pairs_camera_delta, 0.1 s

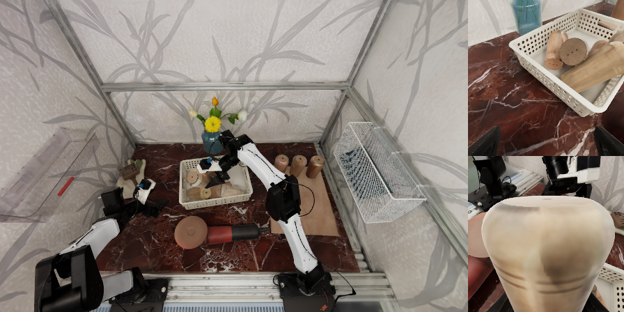R -119 98 792, -77 61 18, -49 -75 44, 59. L -325 175 840, 53 -23 81, 80 45 -40, 95. Camera 878, -1 -65 -76

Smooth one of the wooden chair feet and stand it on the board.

R: position x=-19 y=+7 z=-59 rotation rx=-4.3 ry=-10.8 rz=+2.0 grip=-40 | L: rotation rx=+0.0 ry=+0.1 rz=+0.0
